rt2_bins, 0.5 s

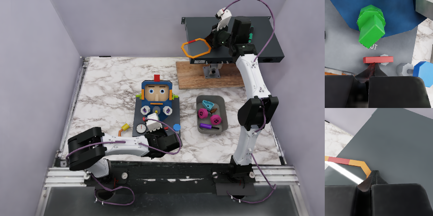R 576 -185 335, 80 54 -27, 56 -83 0, 0. L 202 36 75, 85 -1 -53, 21 -91 36, 0. Camera -164 42 956, 49 -1 -87, -1 -100 1

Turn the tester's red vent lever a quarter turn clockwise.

0 128 128 128 128 128 128 255 127 128 127 128 128 128 255
